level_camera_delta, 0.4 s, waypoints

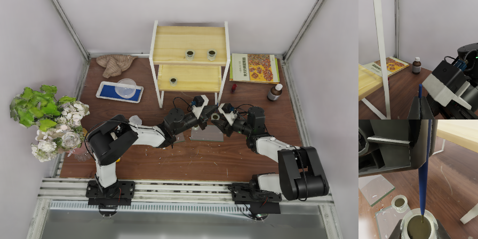R 145 842 436, -78 35 52, 56 2 83, 34. L 129 753 438, 89 -2 46, 46 -7 -88, 2. Camera 949, -2 89 46, 100 2 0

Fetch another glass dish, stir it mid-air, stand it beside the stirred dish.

R500500500500500500489 L498520498500499500498
